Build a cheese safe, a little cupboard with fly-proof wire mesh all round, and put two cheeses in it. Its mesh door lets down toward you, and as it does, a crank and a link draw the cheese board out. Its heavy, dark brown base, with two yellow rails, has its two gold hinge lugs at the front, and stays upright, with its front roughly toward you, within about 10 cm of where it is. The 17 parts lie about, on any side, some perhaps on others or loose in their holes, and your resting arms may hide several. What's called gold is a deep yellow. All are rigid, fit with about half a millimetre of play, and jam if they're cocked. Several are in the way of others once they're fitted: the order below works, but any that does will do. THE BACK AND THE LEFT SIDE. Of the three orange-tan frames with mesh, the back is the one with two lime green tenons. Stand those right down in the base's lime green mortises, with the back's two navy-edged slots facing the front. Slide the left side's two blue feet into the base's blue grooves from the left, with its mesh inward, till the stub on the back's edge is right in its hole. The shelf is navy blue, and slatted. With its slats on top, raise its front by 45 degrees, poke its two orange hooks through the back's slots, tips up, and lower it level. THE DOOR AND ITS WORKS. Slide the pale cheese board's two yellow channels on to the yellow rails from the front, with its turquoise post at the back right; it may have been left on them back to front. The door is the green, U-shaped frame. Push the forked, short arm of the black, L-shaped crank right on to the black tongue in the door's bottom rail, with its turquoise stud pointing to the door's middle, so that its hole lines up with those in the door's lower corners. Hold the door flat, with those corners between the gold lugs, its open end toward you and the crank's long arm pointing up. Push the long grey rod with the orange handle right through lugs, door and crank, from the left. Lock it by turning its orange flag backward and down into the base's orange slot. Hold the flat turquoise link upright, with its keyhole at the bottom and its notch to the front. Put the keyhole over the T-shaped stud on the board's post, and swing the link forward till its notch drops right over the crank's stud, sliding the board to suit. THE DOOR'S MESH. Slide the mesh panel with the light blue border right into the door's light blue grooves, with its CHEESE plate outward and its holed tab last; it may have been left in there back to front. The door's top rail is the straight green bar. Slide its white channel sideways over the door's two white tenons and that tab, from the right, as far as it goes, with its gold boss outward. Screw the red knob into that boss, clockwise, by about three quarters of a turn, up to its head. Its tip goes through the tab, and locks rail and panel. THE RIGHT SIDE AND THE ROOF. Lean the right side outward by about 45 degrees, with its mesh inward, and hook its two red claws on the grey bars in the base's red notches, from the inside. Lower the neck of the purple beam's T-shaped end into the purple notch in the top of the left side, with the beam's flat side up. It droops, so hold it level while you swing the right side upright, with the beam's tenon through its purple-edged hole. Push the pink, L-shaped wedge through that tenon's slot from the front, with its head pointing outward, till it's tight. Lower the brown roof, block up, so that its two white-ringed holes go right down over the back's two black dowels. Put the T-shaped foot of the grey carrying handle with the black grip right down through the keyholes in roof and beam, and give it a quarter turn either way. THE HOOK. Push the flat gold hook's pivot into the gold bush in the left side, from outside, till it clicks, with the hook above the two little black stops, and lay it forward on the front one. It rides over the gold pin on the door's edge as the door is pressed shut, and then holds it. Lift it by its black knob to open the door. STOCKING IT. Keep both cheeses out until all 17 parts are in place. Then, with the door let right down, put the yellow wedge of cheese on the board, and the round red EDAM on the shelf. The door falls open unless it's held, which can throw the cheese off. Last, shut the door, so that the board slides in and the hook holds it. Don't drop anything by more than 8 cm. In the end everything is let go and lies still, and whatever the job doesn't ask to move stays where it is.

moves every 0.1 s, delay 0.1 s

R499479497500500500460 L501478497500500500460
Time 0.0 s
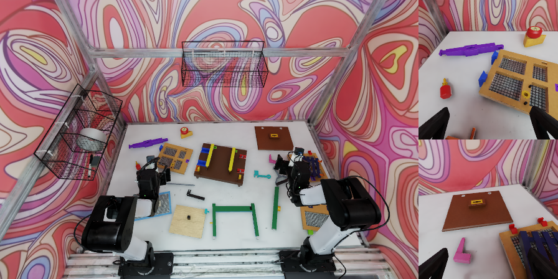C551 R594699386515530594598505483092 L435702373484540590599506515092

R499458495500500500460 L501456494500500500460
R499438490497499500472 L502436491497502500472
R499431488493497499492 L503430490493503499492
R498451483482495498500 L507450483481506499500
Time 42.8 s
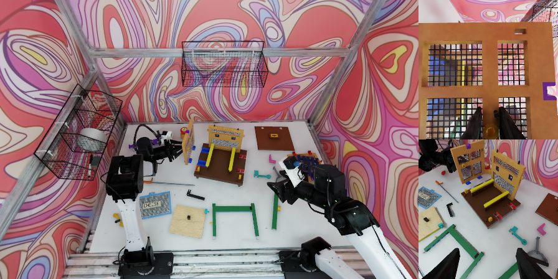C551 R556658335444551565576503565066 L473685392594500534500400500018

hold
hold
L501502501
hold
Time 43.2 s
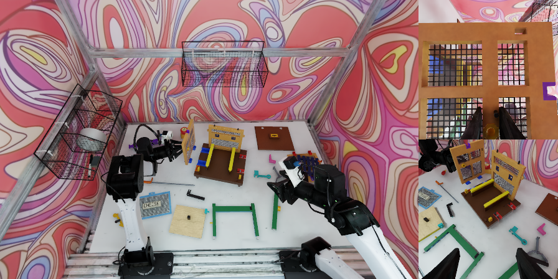C551 R556658335444551565576503565066 L473684392595500532500400500018

hold
hold
hold
L505503500
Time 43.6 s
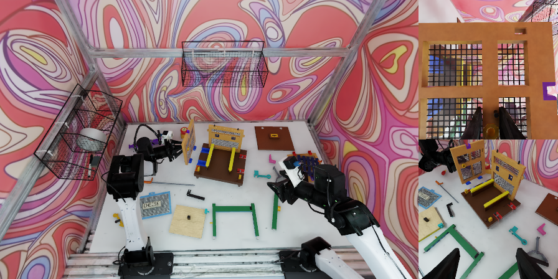C551 R556658335444551565576503565066 L473684392595499532499400500018

L508505499
L511506498
L509505498
L508506498500500500490
L507508499
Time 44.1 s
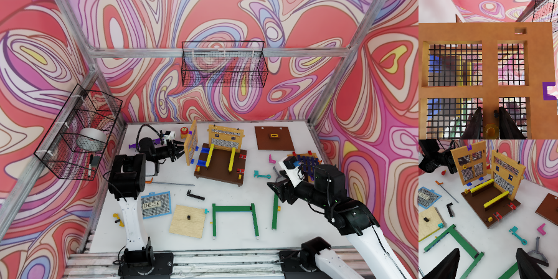C551 R556658335444551565576503565066 L476685391596499529499400499018

L508509499
L509509499
L509507499
L505506499
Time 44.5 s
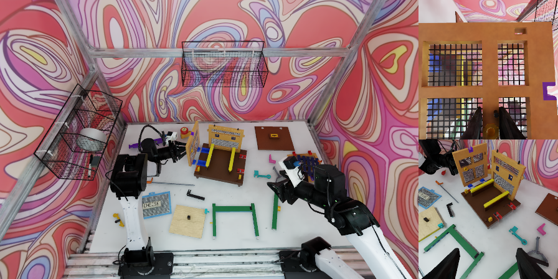C551 R556658335444551565576503565066 L478686391596499528500400498018

L503506500498497500490
L501506500498497500490
L501506500498497500490
L501506499498497500490
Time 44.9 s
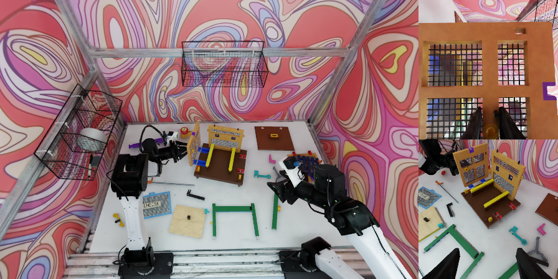C551 R556658335444551565576503565066 L479686391596499528500400498018

L501507499498497500490
L501505499
L501502500
hold
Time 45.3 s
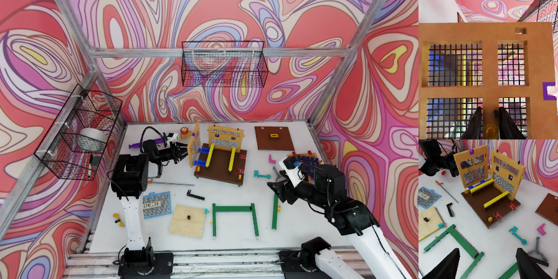C551 R556658335444551565576503565066 L479688391595499530499400500018

hold
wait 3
L502499499
L503499499
L503499499
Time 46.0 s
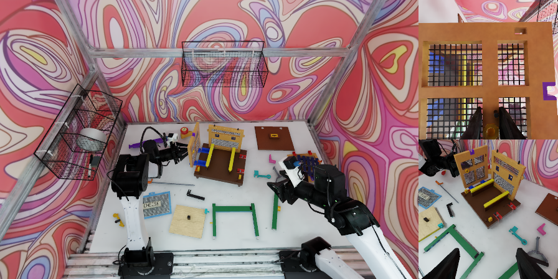C551 R556658335444551565576503565066 L479688391595500531500400500018

L503499499
L503499499
L503499499
L504499499
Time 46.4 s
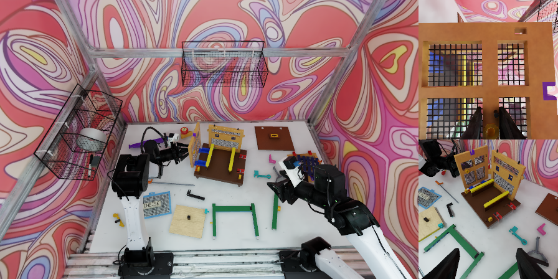C551 R556658335444551565576503565066 L480688391595499531500400499018

L505499499
L506499499
L506499499
L506499499
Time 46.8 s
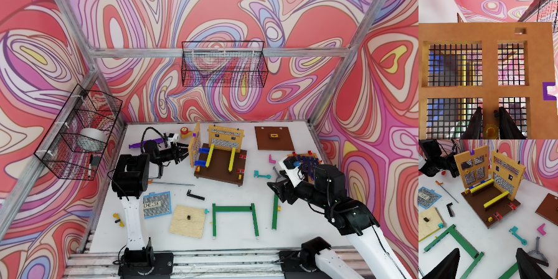C551 R556658335444551565576503565066 L480688391595499531500400499018

L506499499
L506499499
L505499499
L505499499
L505499499
L505499499
L501498500
L498498500499500501490
L497498501
L499497500
L501494498
L501492497
L501491497
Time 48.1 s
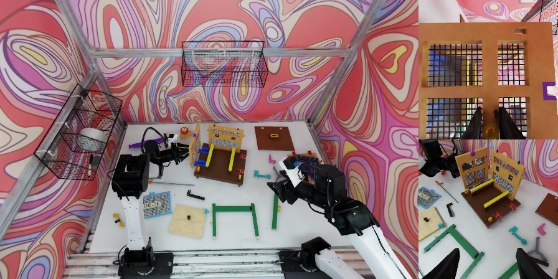C551 R556658335444551565576503565066 L480690391595501533501400500018

L502489497
L502489497
L503489497
L504490497
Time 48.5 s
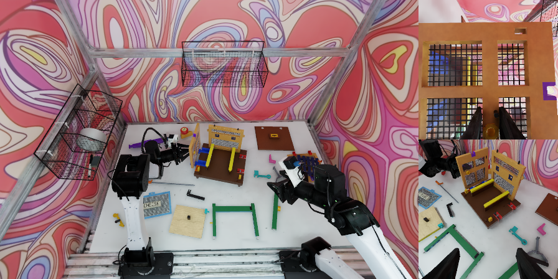C551 R556658335444551565576503565066 L480690391594501533501400501018

L504490497
L505490496502503500490
L506491496502503500490
L507491496501503500490
L506491496
L506491496
L506491496
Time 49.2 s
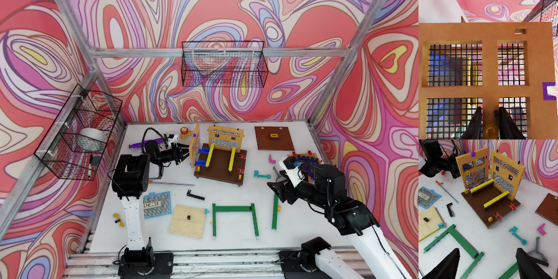C551 R556658335444551565576503565066 L480690391594501533501400500018

L506491496501503499490
L506491496
L505491496
L505491496501503499490
L505491496501503499490
L502493498501502500490
L499495499501501500490
L497497500
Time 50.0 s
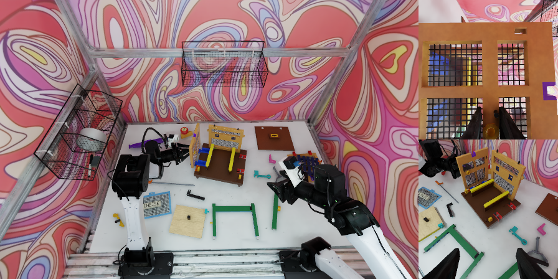C551 R556658335444551565576503565066 L480690391594501534501400500018

L496500501500500500490
L490495501501501500490
L485491501501503499490
L486491501501503499490
L487491501501503499490
L492492501
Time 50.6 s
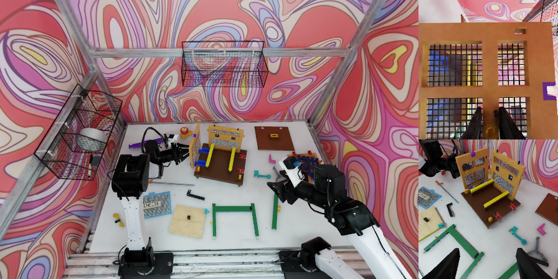C551 R556658335444551565576503565066 L480690391595501532501400501018

L495493501
L496493501
L495493501
L497493501
L497493501
L498493501
L498493501
L498493501
L498493501
L498493501
L498493501
L498493501
L498493500
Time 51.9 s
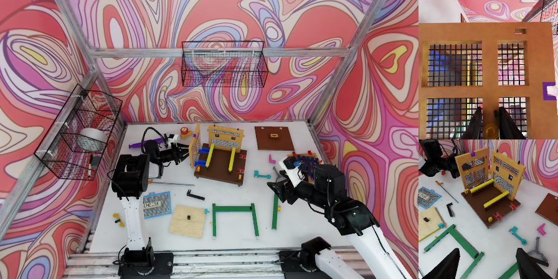C551 R556658335444551565576503565066 L480689391595501532501400501018

L498494500
L498495500
L499496500
L499498500
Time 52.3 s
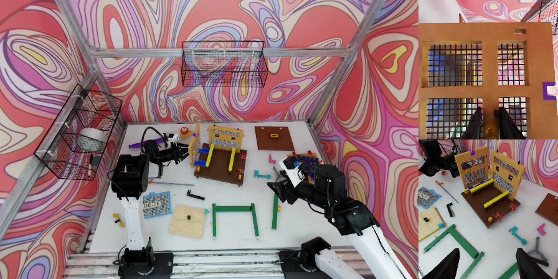C551 R556658335444551565576503565066 L480688391595500532500400501018

hold
L499502501
L499502501
L499502501
L499502501
L499502500
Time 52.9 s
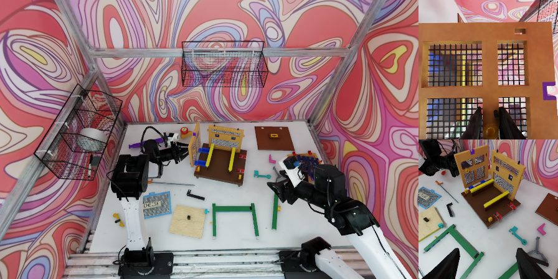C551 R556658335444551565576503565066 L480687391595500531500400500018

L499503500
L499503500
L499503500
L499503500
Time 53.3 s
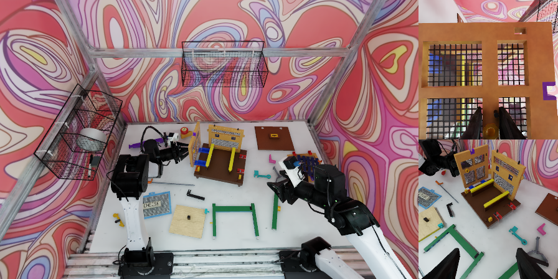C551 R556658335444551565576503565066 L480687391595500531500400499018

L499503500
L500502500
L500502500
L500502500
L495503502
L491503502
L489503503
L490504503
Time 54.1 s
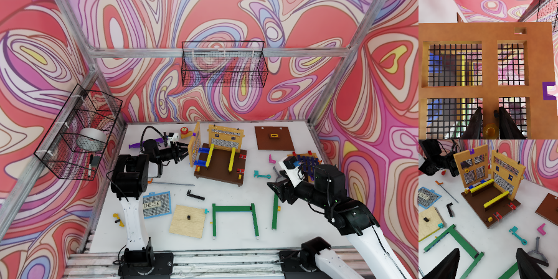C551 R556658335444551565576503565066 L479687391595500530500400499018

L493504503
L497506502
L501506501
L504506501
